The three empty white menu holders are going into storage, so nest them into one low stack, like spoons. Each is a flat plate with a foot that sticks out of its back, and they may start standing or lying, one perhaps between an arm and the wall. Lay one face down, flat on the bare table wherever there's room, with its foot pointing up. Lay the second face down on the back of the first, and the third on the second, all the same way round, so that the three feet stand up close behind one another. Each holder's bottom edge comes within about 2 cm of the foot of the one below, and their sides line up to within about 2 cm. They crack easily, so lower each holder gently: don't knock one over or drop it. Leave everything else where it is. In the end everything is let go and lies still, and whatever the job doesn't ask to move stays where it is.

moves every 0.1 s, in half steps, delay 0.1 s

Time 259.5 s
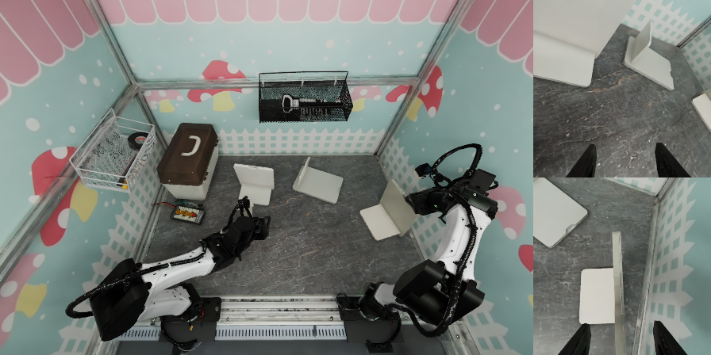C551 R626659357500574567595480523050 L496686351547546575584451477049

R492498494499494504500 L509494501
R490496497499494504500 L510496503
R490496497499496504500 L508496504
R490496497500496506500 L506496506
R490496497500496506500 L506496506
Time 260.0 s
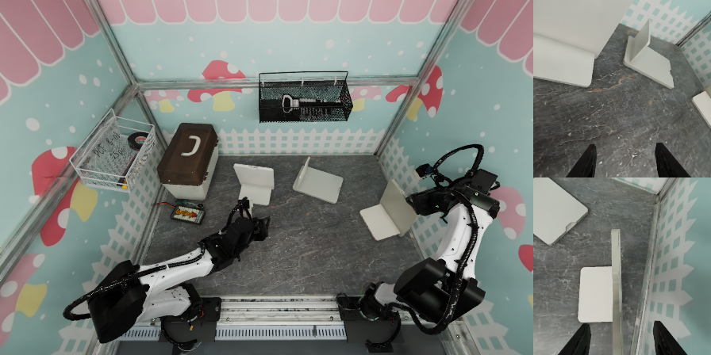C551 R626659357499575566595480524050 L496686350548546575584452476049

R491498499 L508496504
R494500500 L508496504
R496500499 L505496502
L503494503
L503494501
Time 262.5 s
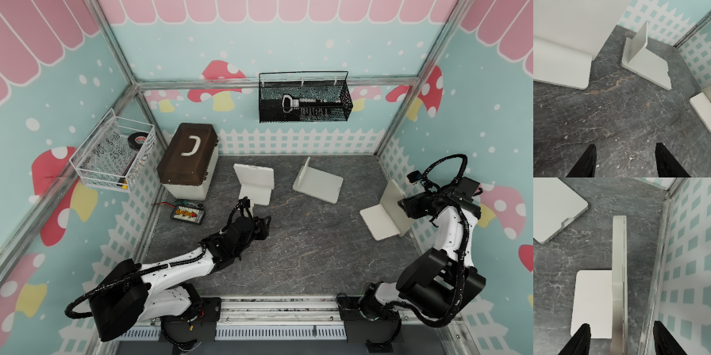C551 R627672362496574567595481527050 L497686351548544575584451475049

R499516503
R499516503
R498516501
R498514501
R500508500
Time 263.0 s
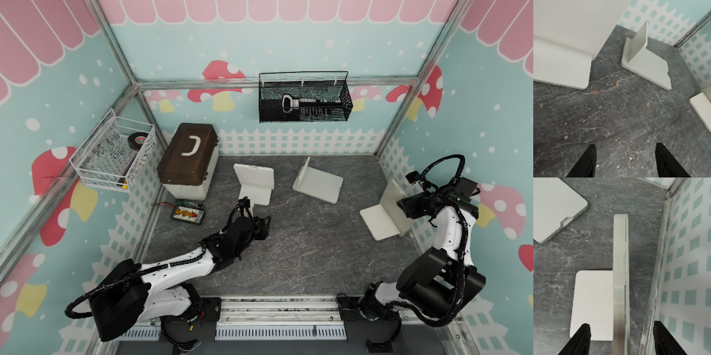C551 R627674362496574567595481527050 L497686351548544575584451475049

R501504502
hold
hold
hold
hold
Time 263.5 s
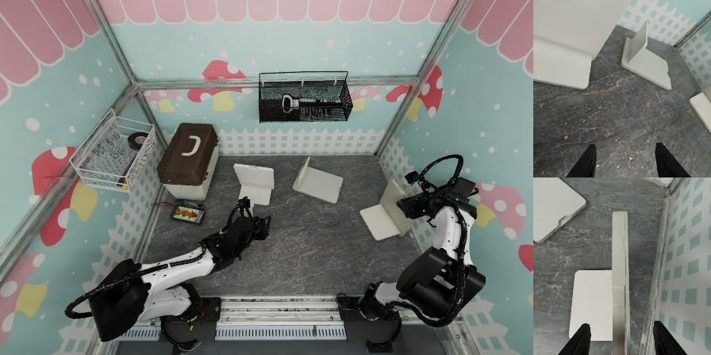C551 R627674363497574567595481526050 L497686351548544575584451475049

R499500498500498500460
R499500498500498500460
R499500498500498500468
R499500498500498500488
R499500498498498501489
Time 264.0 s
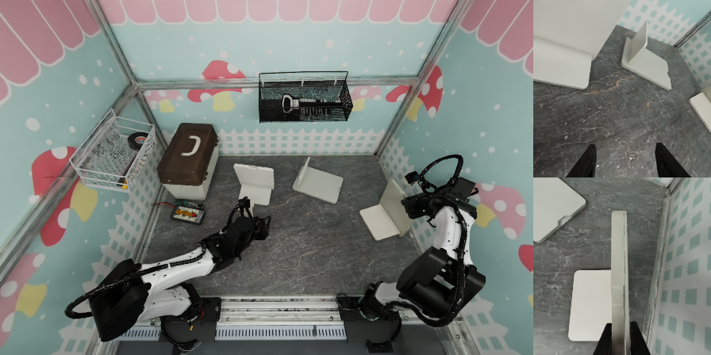C551 R627674363497574567595481526012 L497686351548544575584451475049

R499502498498498501489
R497484499
R499468498
R499450498
R499434498
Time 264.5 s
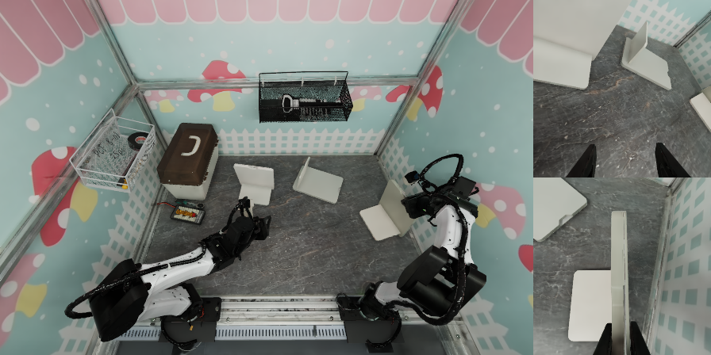C551 R627674363496576565595482527012 L497686351548544575584451475049

R500440500
R503450503509500495490
R504464505509500495490
R505466507509500495490
R507464508511500494490
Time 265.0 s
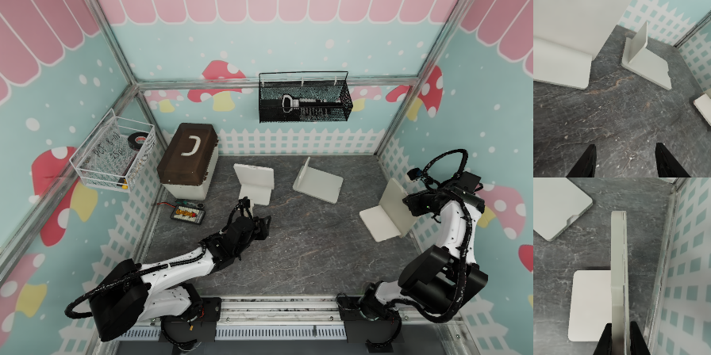C551 R626670361493578563595486528012 L497686351548544575584451475049

R508464510512502492490
R508466510512500492490
R505470509511500494490
R506474506509500495490
R502478506507500495490
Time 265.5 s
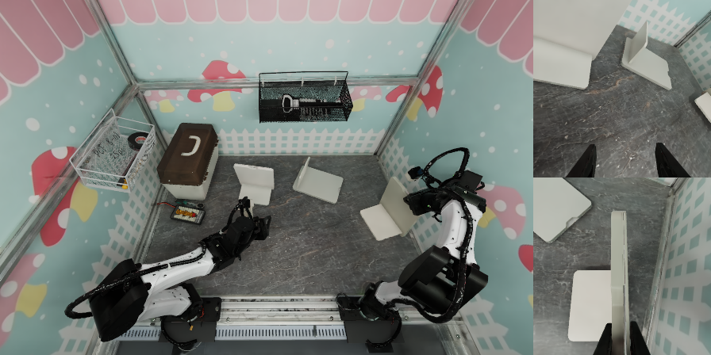C551 R626668362494577564595484527012 L497686351548544575584451475049

R499486504506500498490
R499494503
hold
hold
hold
